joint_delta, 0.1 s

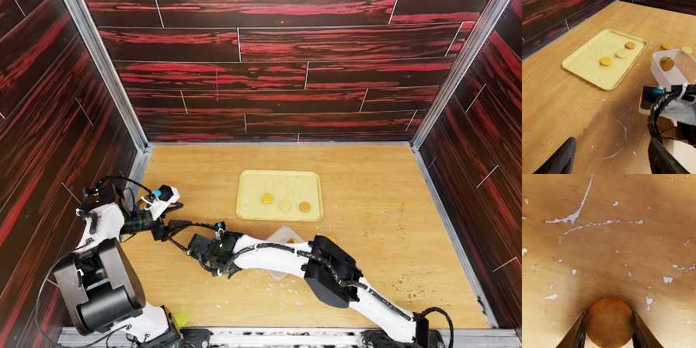R joints 69 143 118 -54 17 53, 223 169 14, 32 8 -94, 26 -96 1, 40. L joints 27 87 57 -54 61 83, 303 293 170, 44 -76 -48, -87 -50 1, 64. Camera -116 57 885, 62 1 -78, 1 -100 -1

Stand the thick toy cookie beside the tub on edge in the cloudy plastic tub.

R496469533444486495494
